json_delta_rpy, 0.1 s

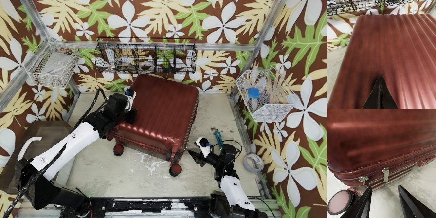R 257 -213 112, 65 69 -31, 73 -68 1, 51. L 382 89 258, 72 -28 -63, -37 -93 0, 0. Camera -110 -55 899, 62 0 -79, 0 -100 1

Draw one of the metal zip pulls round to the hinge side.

{"right": {"position": {"x": -1.4, "y": -1.6, "z": 0.2}, "rotation": {"roll": 0.0, "pitch": -0.2, "yaw": -0.3}, "grip": 0.55}, "left": {"position": {"x": 0.8, "y": 0.3, "z": 0.2}, "grip": 0.01}}
